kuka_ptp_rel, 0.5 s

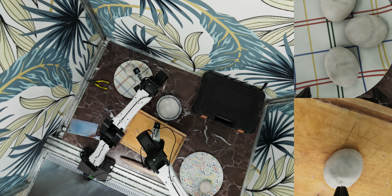R joints 59 121 103 -64 9 44, 244 62 87, 17 5 -98, 24 -97 -1, 0. L joints -15 140 129 -71 -25 -73, 509 244 74, 22 36 -90, 86 -50 1, 77. Camera 331 141 909, 14 6 -99, 42 -91 0

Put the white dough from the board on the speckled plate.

R: PTP_REL {A1 -0.20, A2 0.25, A3 -0.83, A4 0.85, A5 -0.26, A6 -0.57}
R: GRIP(41.5)
L: GRIP(78.1)
